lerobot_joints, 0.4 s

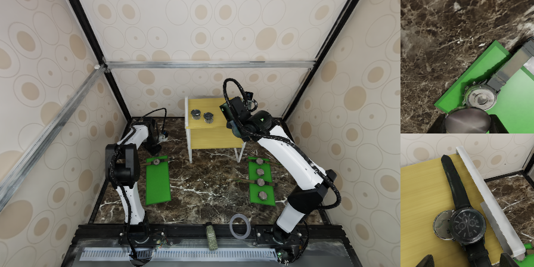R joints 43 99 117 -67 46 41, 383 -125 374, 81 -23 -54, -28 -96 -1, 58. L joints 1 113 88 -60 1 41, 397 312 75, 8 0 -100, -63 -77 -5, 39. Camera -119 53 876, 64 0 -77, 0 -100 1
{"right_j1.pos": 43.2, "right_j2.pos": 99.2, "right_j3.pos": 117.4, "right_j4.pos": -67.4, "right_j5.pos": 46.2, "right_j6.pos": 41.2, "right_grip.pos": 62, "left_j1.pos": 1.2, "left_j2.pos": 113.3, "left_j3.pos": 88.2, "left_j4.pos": -59.6, "left_j5.pos": 0.6, "left_j6.pos": 40.9, "left_grip.pos": 41}

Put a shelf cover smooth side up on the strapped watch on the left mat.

{"right_j1.pos": 43.2, "right_j2.pos": 99.5, "right_j3.pos": 117.4, "right_j4.pos": -67.2, "right_j5.pos": 46.9, "right_j6.pos": 41.5, "right_grip.pos": 63, "left_j1.pos": 1.2, "left_j2.pos": 114.0, "left_j3.pos": 86.9, "left_j4.pos": -62.4, "left_j5.pos": 0.3, "left_j6.pos": 39.3, "left_grip.pos": 38}
